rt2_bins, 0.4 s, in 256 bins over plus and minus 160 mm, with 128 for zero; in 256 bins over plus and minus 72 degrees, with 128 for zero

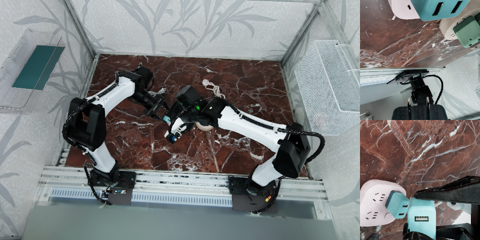R 224 50 187, 29 56 -78, 28 73 63, 67. L 248 80 156, -25 -71 -65, 74 -57 34, 40. Camera -173 9 922, 47 2 -88, 5 -100 1

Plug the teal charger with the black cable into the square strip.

0 130 134 113 126 130 128 137 128 128 128 128 128 128 255
